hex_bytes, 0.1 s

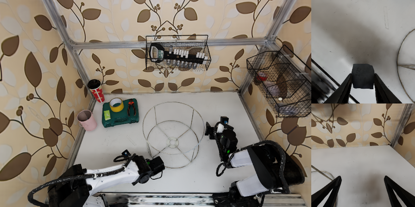R 313 763 496, 4 23 97, 100 4 -5, 93. L -134 811 264, -30 87 39, 77 -2 64, 44. Camera 879, -3 75 66, 100 4 0

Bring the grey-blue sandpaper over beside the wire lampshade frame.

8008008008008008000007848687F38087EF805FFF
